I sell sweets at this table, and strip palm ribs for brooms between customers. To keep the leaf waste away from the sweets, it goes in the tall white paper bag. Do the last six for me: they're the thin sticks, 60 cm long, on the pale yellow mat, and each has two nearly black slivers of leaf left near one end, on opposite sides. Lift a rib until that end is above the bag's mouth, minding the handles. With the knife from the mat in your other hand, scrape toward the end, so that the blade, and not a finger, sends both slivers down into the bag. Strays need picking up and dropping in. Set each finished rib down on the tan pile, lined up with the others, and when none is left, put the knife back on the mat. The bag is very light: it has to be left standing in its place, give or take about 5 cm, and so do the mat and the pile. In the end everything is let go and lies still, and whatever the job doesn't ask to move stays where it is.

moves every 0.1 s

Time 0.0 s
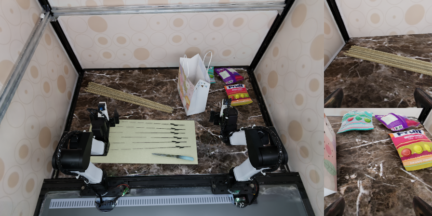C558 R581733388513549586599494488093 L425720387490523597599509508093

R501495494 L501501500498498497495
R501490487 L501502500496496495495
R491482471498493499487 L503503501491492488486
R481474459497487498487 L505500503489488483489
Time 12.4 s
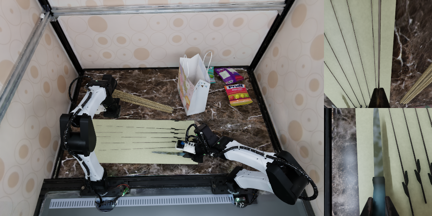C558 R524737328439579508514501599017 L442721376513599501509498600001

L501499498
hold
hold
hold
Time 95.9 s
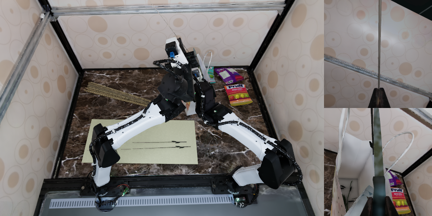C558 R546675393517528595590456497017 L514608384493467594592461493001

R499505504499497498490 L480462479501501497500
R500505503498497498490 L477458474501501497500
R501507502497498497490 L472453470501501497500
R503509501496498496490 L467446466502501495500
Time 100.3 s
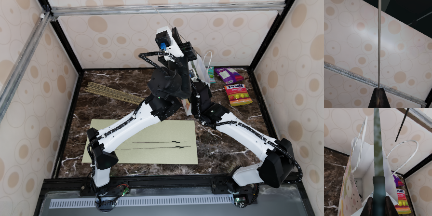C558 R540672391515529595589454500017 L509593376494465593590458490001

R505493499 L501502499498499502500
R503493500
R502494500
R502496500
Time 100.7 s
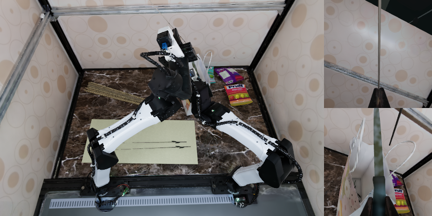C558 R541671391515529595589454499017 L509593376494466594591459491001

R502498500
R501498500
R501498499
R500498499
R500498499
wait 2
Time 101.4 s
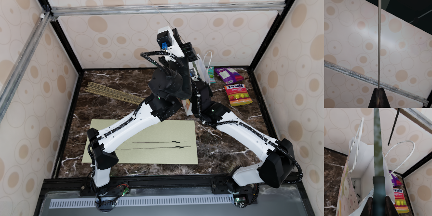C558 R541670391516529595589454499017 L509593376493466594591459492001

hold
hold
hold
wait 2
L496493495499500500500
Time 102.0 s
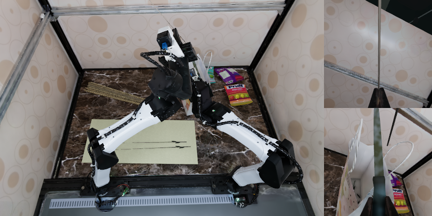C558 R541670390516528595589454499017 L509593376493466594591459492001

L492488492
L473480485497502487500
L456478481496503473500
L436487482494502464500
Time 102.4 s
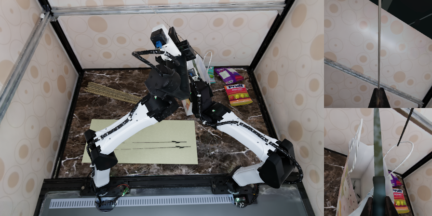C558 R541670390516528595589454499017 L507591373493469595588453491001

L418492481493499459500
L410506486492495465500
L414521492491491473500
L424540500489487483500
